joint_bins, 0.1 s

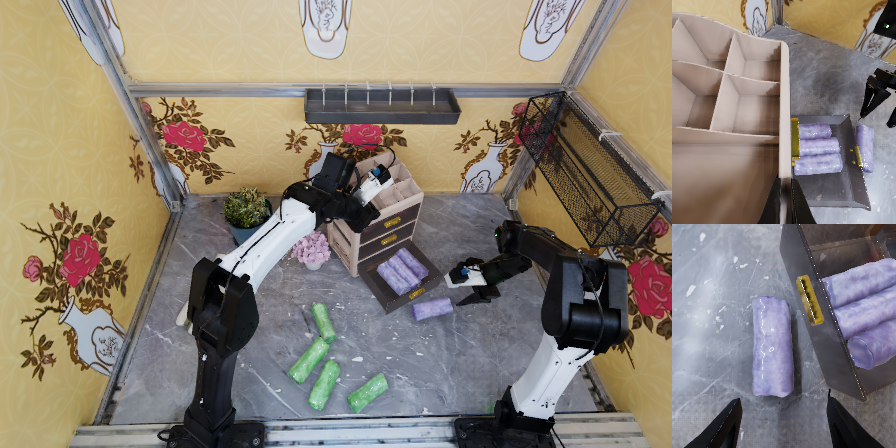R joints -10 107 71 -61 -36 -117, 316 -266 84, 1 58 -81, 97 20 15, 60. L joints -33 117 113 -39 22 19, 432 -48 259, 38 -68 -63, -88 -48 0, 8. Camera -140 63 885, 65 -2 -76, -2 -100 1

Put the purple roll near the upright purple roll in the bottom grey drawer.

128 128 128 128 128 128 173 128 128 128 128 128 128 0
